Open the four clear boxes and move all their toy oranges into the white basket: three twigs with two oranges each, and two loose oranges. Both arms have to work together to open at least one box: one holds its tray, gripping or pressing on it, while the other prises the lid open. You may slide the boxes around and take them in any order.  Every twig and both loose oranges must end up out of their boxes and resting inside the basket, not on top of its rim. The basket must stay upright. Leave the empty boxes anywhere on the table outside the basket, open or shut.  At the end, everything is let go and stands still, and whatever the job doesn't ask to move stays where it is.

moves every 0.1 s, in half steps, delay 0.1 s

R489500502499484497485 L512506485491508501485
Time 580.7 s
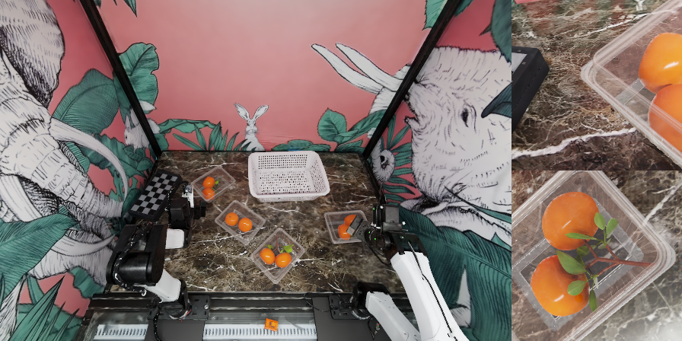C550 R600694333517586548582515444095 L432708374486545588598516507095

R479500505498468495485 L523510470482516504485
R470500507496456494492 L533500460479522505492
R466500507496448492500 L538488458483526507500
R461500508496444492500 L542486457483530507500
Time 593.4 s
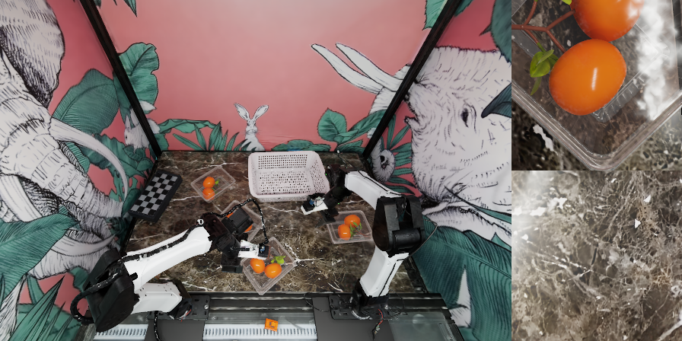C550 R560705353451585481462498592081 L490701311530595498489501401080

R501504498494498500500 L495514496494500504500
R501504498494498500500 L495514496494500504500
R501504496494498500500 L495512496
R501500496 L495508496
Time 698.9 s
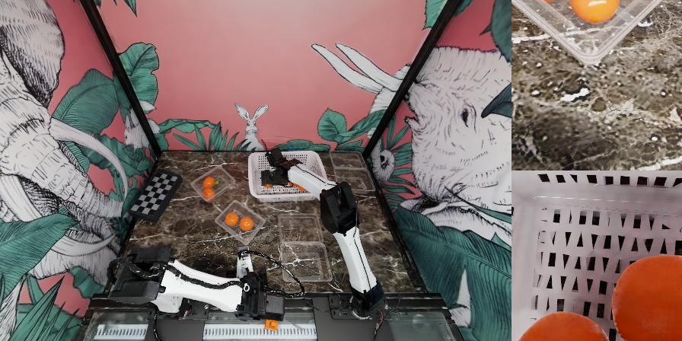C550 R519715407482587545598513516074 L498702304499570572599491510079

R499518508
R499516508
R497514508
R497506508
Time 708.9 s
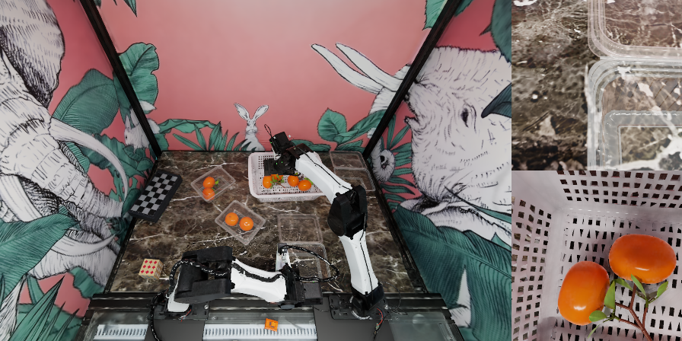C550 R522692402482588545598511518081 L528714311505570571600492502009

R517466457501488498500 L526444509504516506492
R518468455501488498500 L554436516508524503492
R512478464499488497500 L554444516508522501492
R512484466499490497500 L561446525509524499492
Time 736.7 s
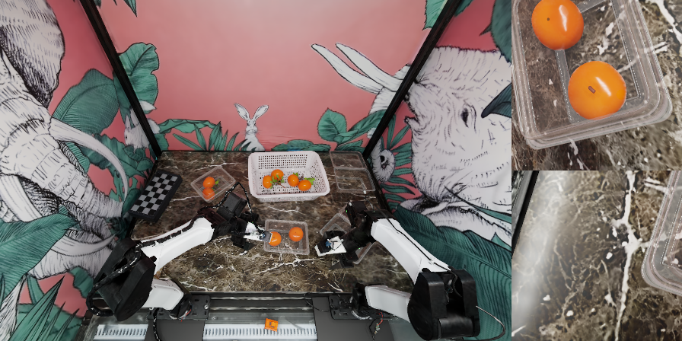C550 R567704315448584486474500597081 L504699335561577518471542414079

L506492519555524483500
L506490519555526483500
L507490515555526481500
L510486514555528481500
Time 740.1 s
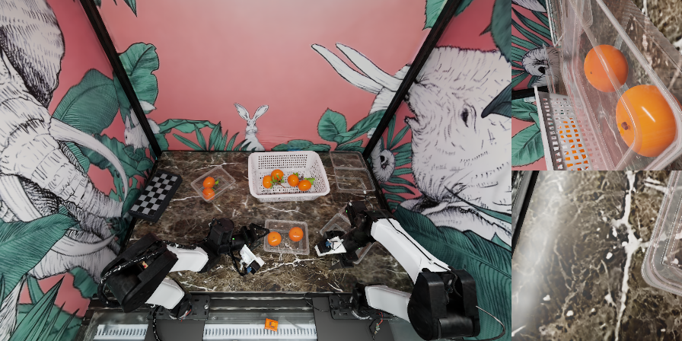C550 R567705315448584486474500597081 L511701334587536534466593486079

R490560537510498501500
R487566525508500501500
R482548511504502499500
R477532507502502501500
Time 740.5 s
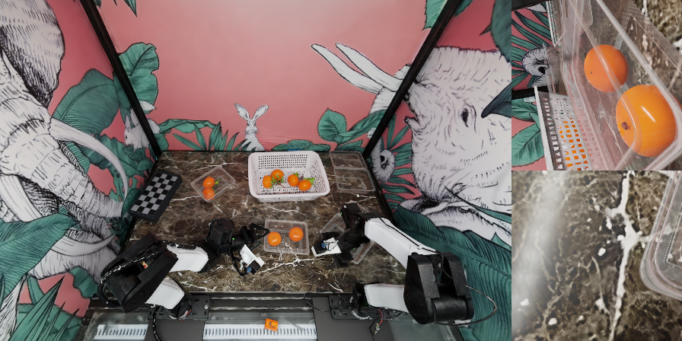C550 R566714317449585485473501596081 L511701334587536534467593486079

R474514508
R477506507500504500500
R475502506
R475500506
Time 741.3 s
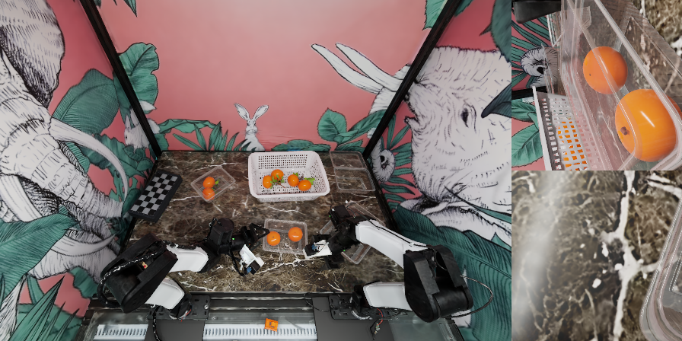C550 R560717316450585484473502596081 L511701334586537534466593486079

R480498508503500503500 L504498501
R487496506 L508498503
R493496508 L511498504
R494496506 L516496503
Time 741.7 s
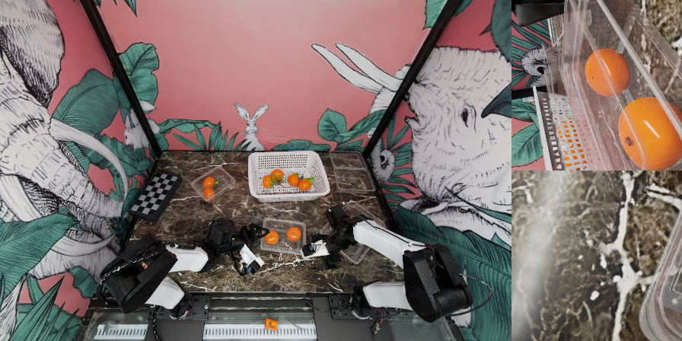C550 R558717316450585484473502596081 L511701335586537535466593486079

R494496506 L518500502
R494496506 L522502499
R492496506 L525500496
R492494506 L526498492
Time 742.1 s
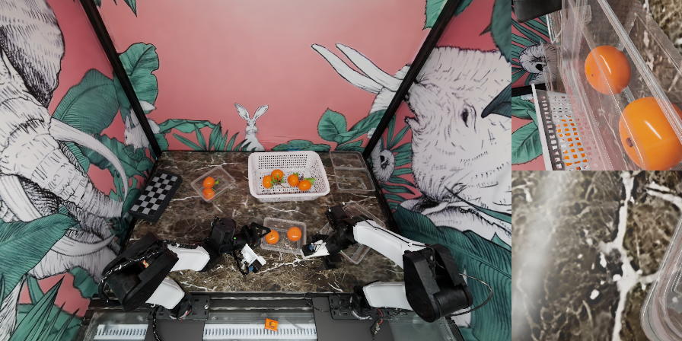C550 R558717316450585484473502596081 L512701335586537536466593486079

R492494506 L520502492
R492496504 L509506499
R495496502 L505502504
R497496501 L505502504
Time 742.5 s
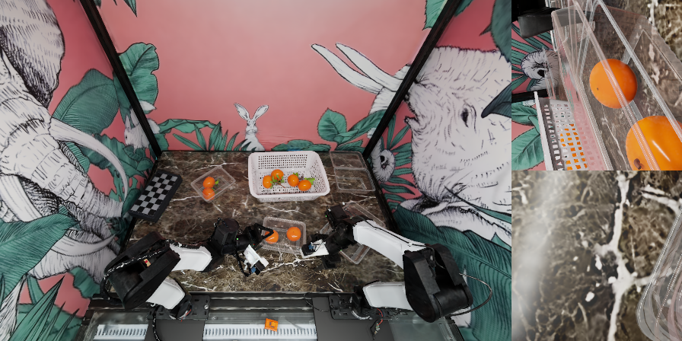C550 R558717317450585485473501596081 L514701334586537534466593486079

L505502504
L505502504
L504500501
hold
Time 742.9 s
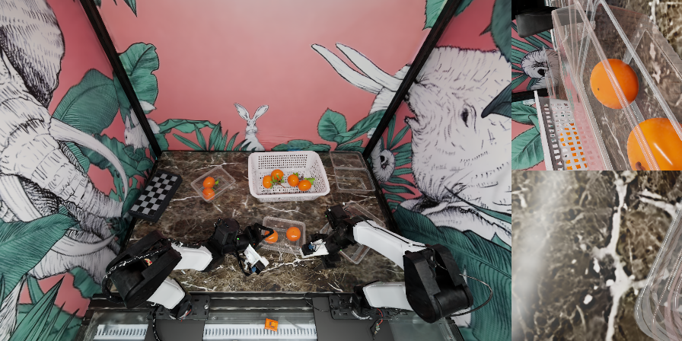C550 R557717317449585485473500596081 L515701334586537534466593486079

hold
hold
hold
hold
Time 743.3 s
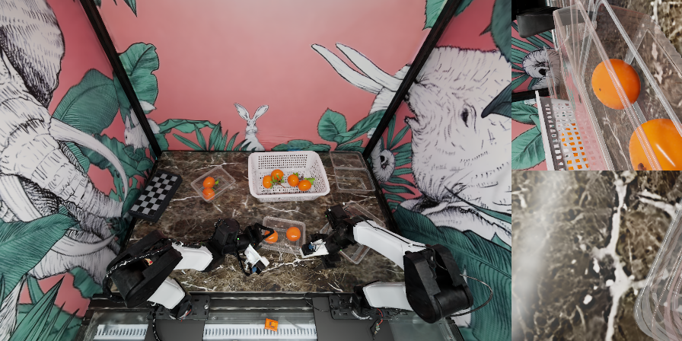C550 R557717317449585485473500596081 L515701334586536535466593486079

R494500498498516499500 L499496510500514500500
R487500494498532499500 L498490518500526500500
R488502492498526499500 L499476516500524500500
R494504494499514497500 L499468502499520502500
R497506503499508497500 L501460492497514503500
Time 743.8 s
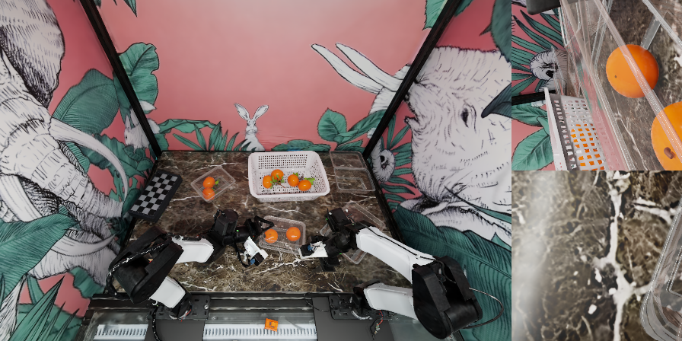C550 R556716315447584490481500598081 L515697340588535531467594489079

R499508502 L501446498497508503500
R499508502 L501438515
R499508502 L502440524497502503500
R499508502 L500452538494500504500
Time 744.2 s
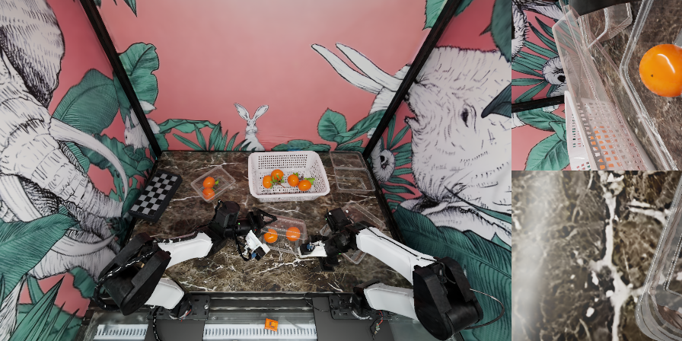C550 R555715315447584491483500599081 L517687342590533529468594491079

R499508502 L500456544494498506500
R501510496498498495500 L500464555494498506500
R503510491496498494500 L504478561494500506500
R519496477490494492500 L504498563491500507500
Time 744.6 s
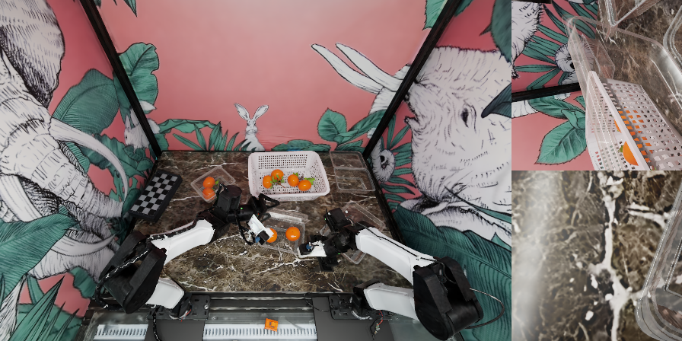C550 R554715315447584491483500599081 L519677352589532533469595490079

R531482464486494491500 L504506561492500506500
R542454464487494494500 L501510551494502504500
R543428474493494496500 L502510543
R538424481497494497500 L500510532497502503500
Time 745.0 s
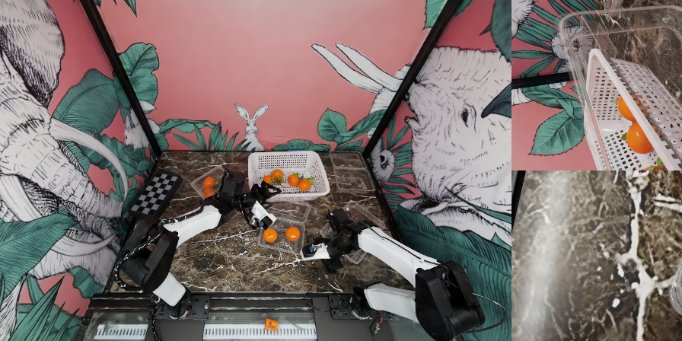C550 R558712312448584486482505598081 L521676363587535534468594487079

R532430486497496497500 L501510528
R531436490498500495500 L500512525
R526442498498502495500 L497512520
R520448503500502494500 L496510511
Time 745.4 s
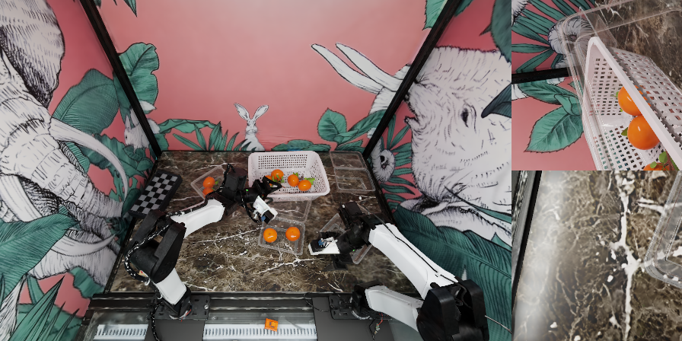C550 R562702312448584488483504598081 L522677368587535535468594487079

R516460503499502491500 L473504504
R513468505499502489500 L453500503
R510474508499504489500 L430500506
R507480509498506489500 L422500500499506502500
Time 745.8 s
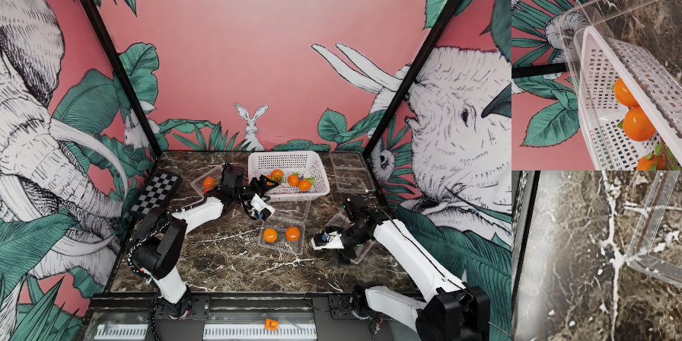C550 R563694315449585491485501599081 L518679372586536536467593485079

R502484511496508486500 L418496497494500498500
R497486516495510484500 L416494499489494496500
R498492512496508486500 L439496492489494496500
R497494516496508486500 L446498498482486492500
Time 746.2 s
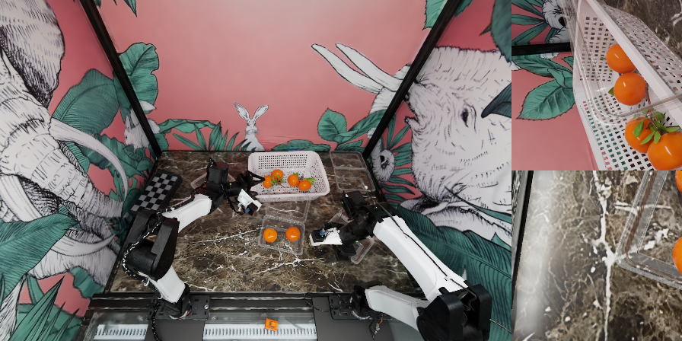C550 R562692317452587492487502599081 L505678377584535540469593483079

R493496519498508487500 L446500503476478490500
R488494523500508487500 L443500512471470486500
R485496525503508486500 L439498523472462484500
R487496525503508486500 L443498529472458484500
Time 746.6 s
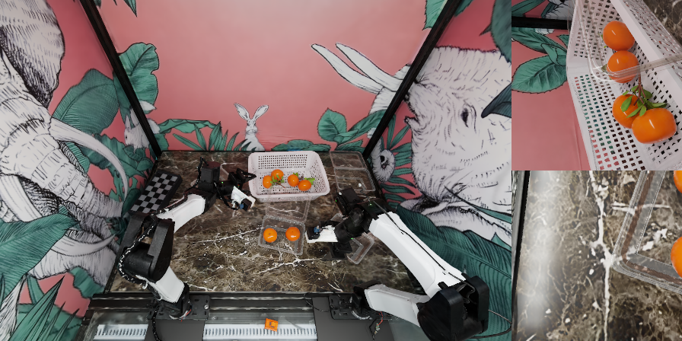C550 R560691318455589491489505599081 L497678379581536546476592470079

R486498527503508486500 L447500530472456484500
R486500529503508486500 L448498533472454482500
R485500526503508486500 L448500535472454482500
R485500526504508489500 L448502535474452483500
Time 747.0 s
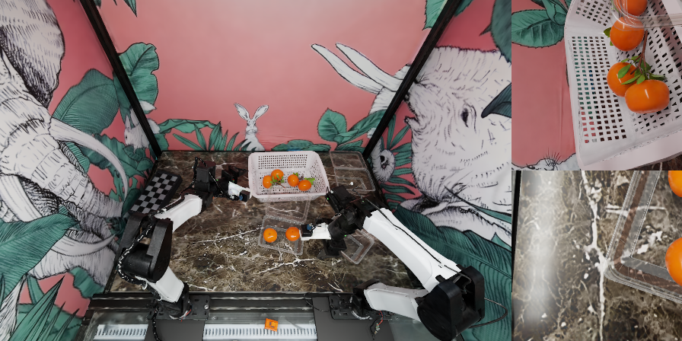C550 R556691319460591490491506599081 L490679384573537557491589455079

R484498528504508489500 L448504535474452483500
R484500528504508489500 L447506537474450483500
R482500528505508487500 L446508539475450481500
R482500528506508487500 L446508541475450481500
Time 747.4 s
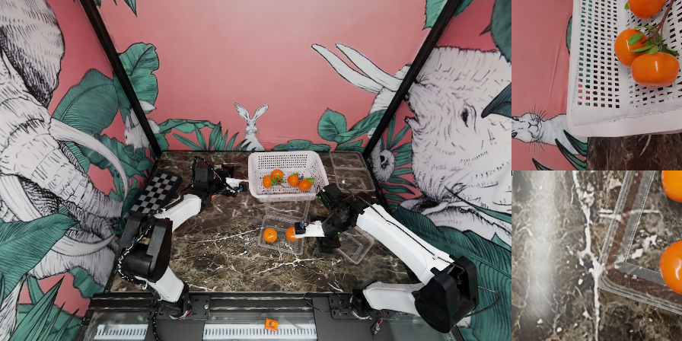C550 R553691321464593490493508599081 L484680389562540568509582444079

R482500528506508487500 L447506543477450481500
R481500530506508489500 L446508545477448481500
R481500530506508489500 L446510545477448481500
R482502528506508489500 L446514541475448481500
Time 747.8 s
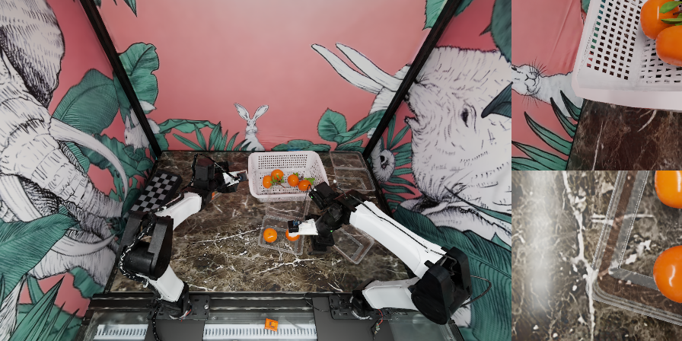C550 R550692323468594491495508600081 L479681394549542576529574440079

R480500527506508487500 L446518539475448481500
R480500527506508487500 L447520537475448481500
R479500529506508487500 L448520535475450481500
R482502528506510489500 L448522533475450481500
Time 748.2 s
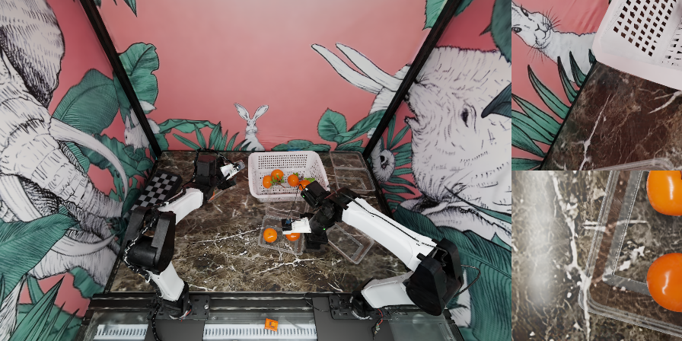C550 R546692324472596492498508600081 L473682400534547582550565443079

R480504527506510489500 L447522530477450481500
R480504527506508489500 L448524529477448481500
R478502528506508487500 L447526526477448481500
R478502528508508488500 L447526526477448481500
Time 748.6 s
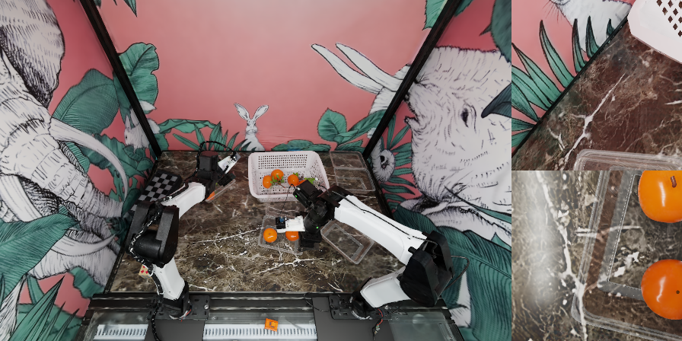C550 R543693326476597492501508600081 L468684405519552583569553451079

R478502526508508488500 L445526523477448481500
R481504525508508490500 L445528523477448481500
R480504527506508489500 L446530522477448481500
R480504527506508487500 L443532518479446482500
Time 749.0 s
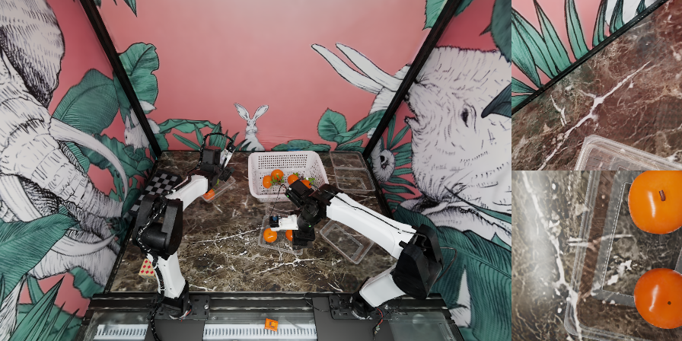C550 R539694327480598493504508600081 L463686410506558581584542464079

R478504526506508487500 L442534516479446482500
R479504524506508487500 L440534513479446482500
R481506523506508487500 L439534513479446482500
R482506521506508487500 L439534511479444482500
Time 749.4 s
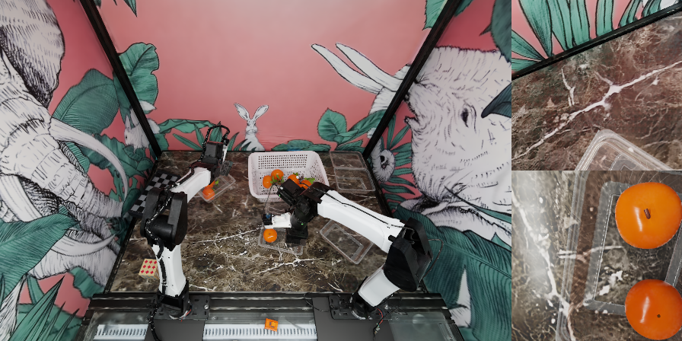C550 R535695330483598495507506600081 L459689414493564576594531483079

R483508519505508487500 L438536508479444482500
R482508521505508487500 L439538504478446484500
R484508522505508485500 L439540500478446484500
R484510522505508485500 L437542497480446485500
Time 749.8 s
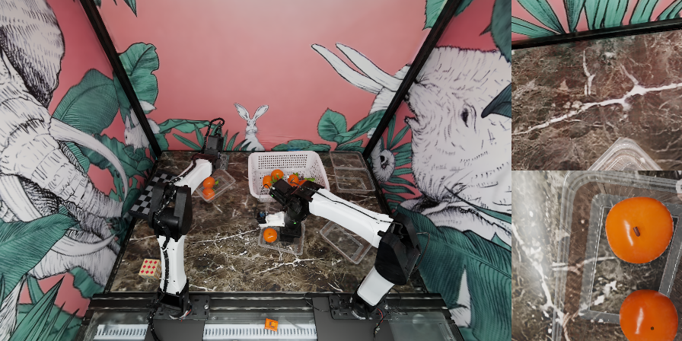C550 R531696331487599496510505599081 L454692418482570569598520505079

R484510522507508486500 L438542496480444485500
R484512522507508486500 L439542494480444485500
R483512524507506486500 L439542494480444485500
R483514526505506487500 L439544487480444485500
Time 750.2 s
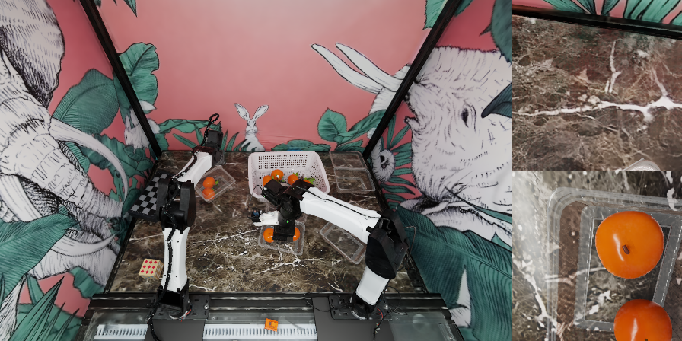C550 R528697333491600497513504599081 L448695422474576560595510529079

R485516526505506487500 L438544483479448487500
R493514521504506489500 L449540476480460491500
R496514518506504489500 L454538474481464493500
R496512518506504489500 L459534473482468496500
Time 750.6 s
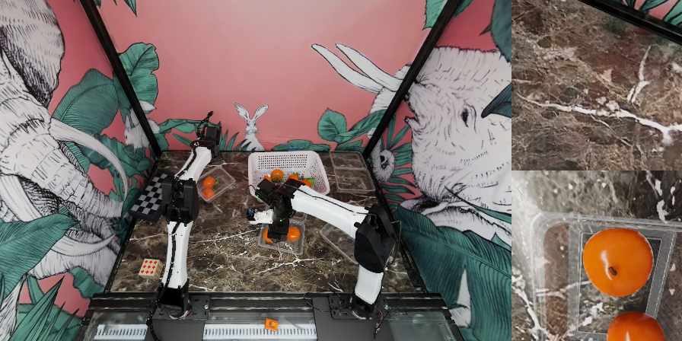C550 R525699335495600498516503599081 L443699424469580551587503549079

R493512521506504489500 L461530478484470497500
R493512521505502491500 L462528476485476499500
R496514518505502491500 L460528474485476499500
R496514518503502491500 L460528474485476499500
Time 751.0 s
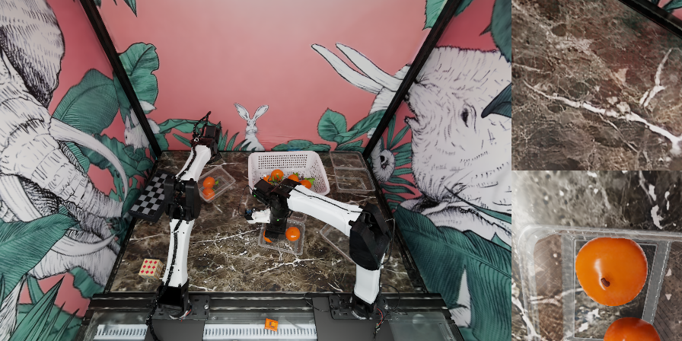C550 R523701337497600498517502598081 L442701424467583545581500559079

R493514519504500493500 L460526480488476498500
R496514518504500493500 L463526479487480500500
R499510515504500493500 L468526476487486502500
R499506515504500493500 L472520476486490504500
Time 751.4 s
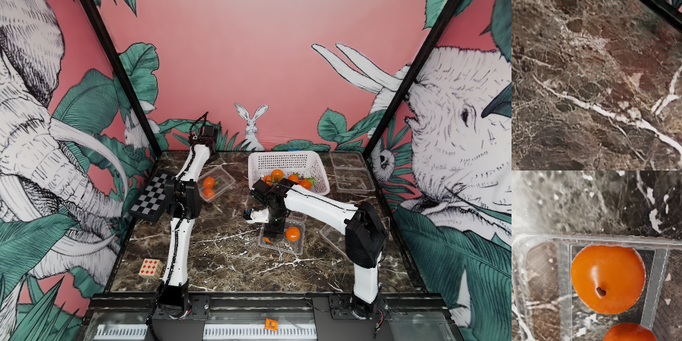C550 R523702337498600498518502598081 L439702425466584542575497566079

R499506515504500495500 L477516480487494506500
R500506513504500495500 L477516481487496506500
R502504511504500495500 L477518480487496506500
R501504509504500495500 L481516483489496507500
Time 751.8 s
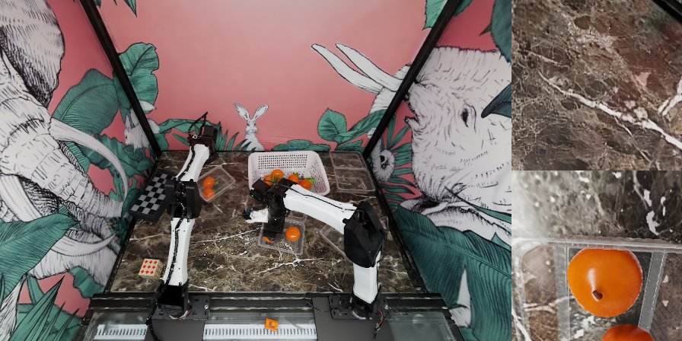C550 R522703338499600499518502598081 L438703424466585539573498568079

R502502507 L485508488494498504500
L492504493
L499500497
L500498500
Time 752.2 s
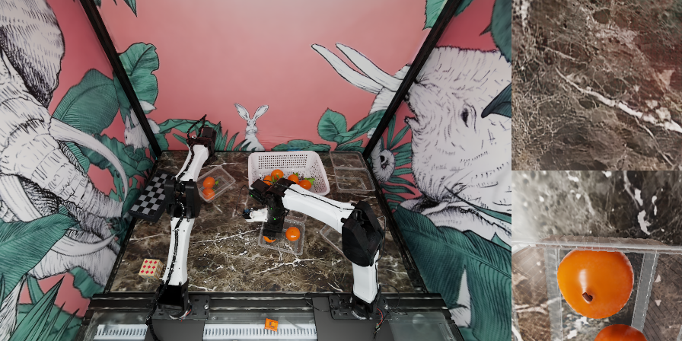C550 R522703339500600500518500598081 L436705421463586535572503569079

L501490503
L501488504
L501490503
L501486503
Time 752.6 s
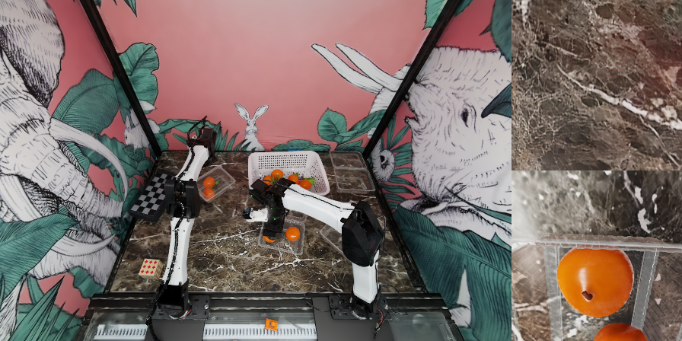C550 R523703339501600500518500598081 L436706421463586534572503569079

L501486503
L501484503
L501484503
R492510506501510503491 L501484503
R485520512502520505491 L501484503
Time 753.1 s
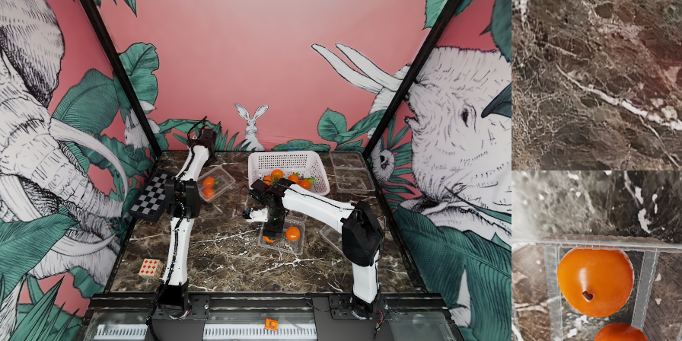C550 R523703339501600500518500598079 L436706421463586535572503569079

R483530513502516505495 L501488503
R485536514504508506500 L501494503
R490548509504502506500
R494556506
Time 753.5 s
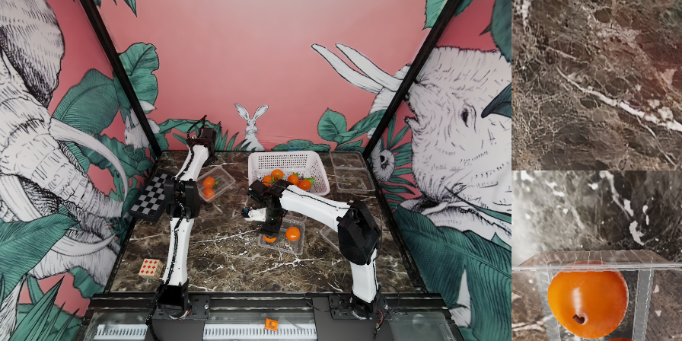C550 R521707341500600501524499597072 L436705422463586535572503569079

R494550504
R494542506
R497536503 L501504498
R499534502499500502500 L501506496
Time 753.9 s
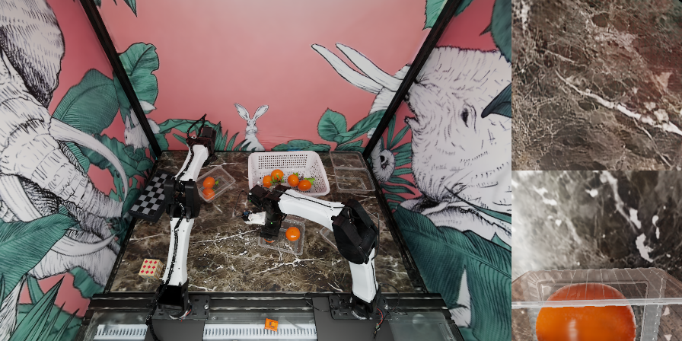C550 R521713341499600502524499597072 L436704422463586536572502569079

R501532498 L501506496
R500526500 L501506498
R506522496 L501506498
R508522494498500499500 L501506496
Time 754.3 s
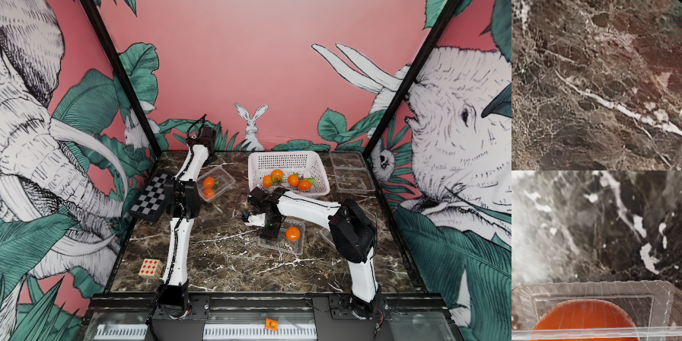C550 R520717341499600502524499597072 L436704422463586536572502569079

R511524491497500497500 L501506498
R509522493 L501506498
R508518494 L501504498
R506516496 L501504498
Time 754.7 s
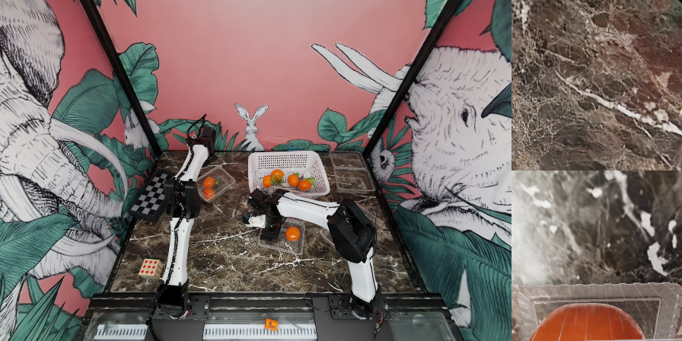C550 R521718340500600501524499597072 L436704422463586536572502569079

R505512498 L501504498
R503512497 L501504498
R505510498 L501504498
R505510498 L501504498
R505508498
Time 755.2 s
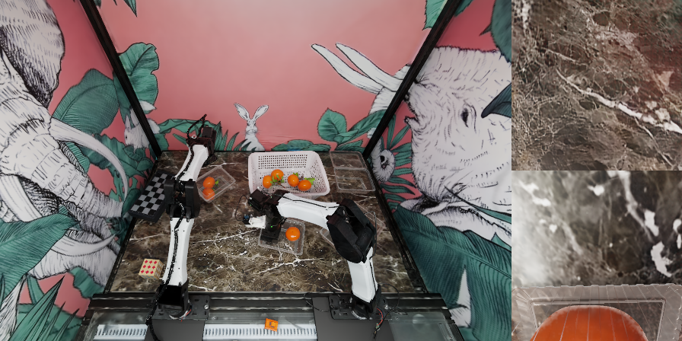C550 R521719340500600501524499597072 L436704422463586536572502569079

R503506499
hold
hold
L501496503
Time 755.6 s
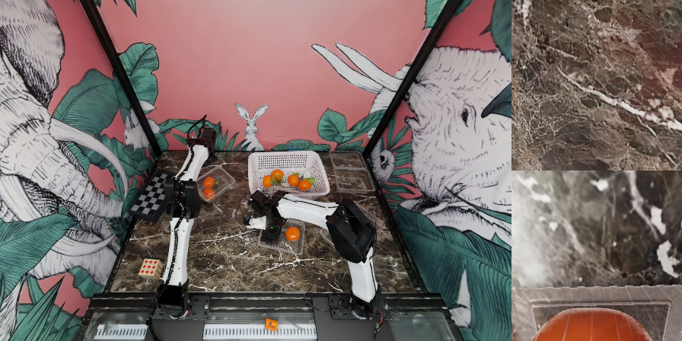C550 R522720340501600501524499597072 L436705421463586535572503569079

L501496503
L501496503
R500500500498500499495 L501496503
R500500500498500499495 L499496502
R500498500498500499493 L499496502
R498496499500500500493
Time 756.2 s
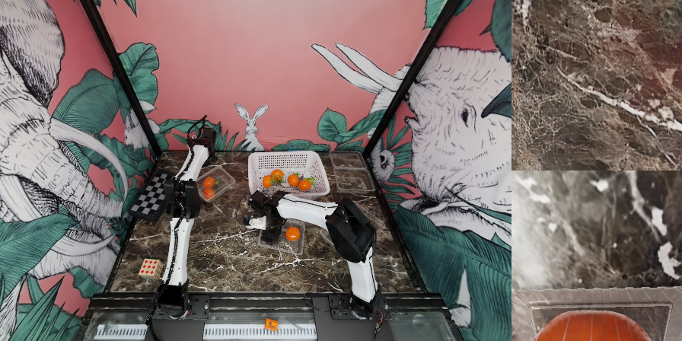C550 R522721340501600500524499597067 L436705421463586535572503569079

R498496499499500502493
R498496499499500502493
R500496500499500502493
R498496499499500502493
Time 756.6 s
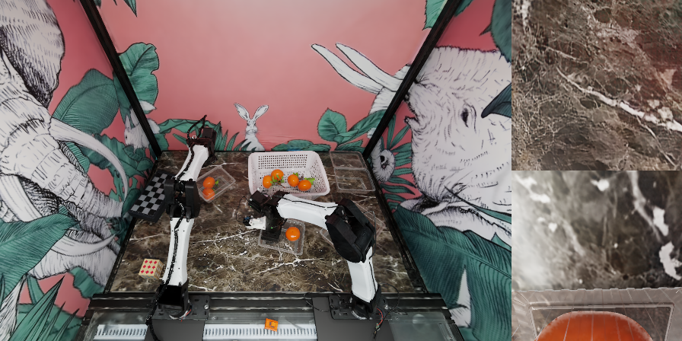C550 R522721340501600500524500597057 L436705422463586535572503569079

R498496499500500500493
R498496499500500500493
R498496499500500500493
R497496501502500501493
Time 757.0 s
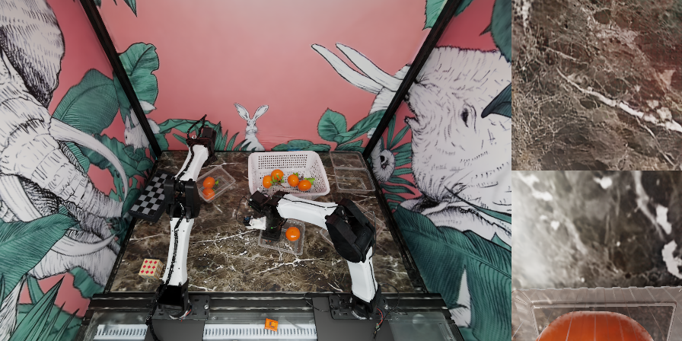C550 R522721339501600500524500597048 L436705422463586536572502569079

R497496503501500503493
R499496504501502503495
R499496504501502503495
R497496501502500501506
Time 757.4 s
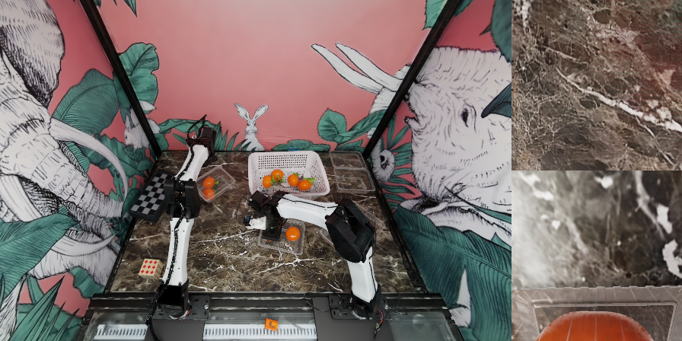C550 R522721339501600500524500597047 L436705422463586536572502569079

R497496501
R497496501
R499496504
R499496504
R499496504
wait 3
R506488496499500497500
R512478489496500494500
R517456487494500492500
R522436484493500491500
R522414486494500492500
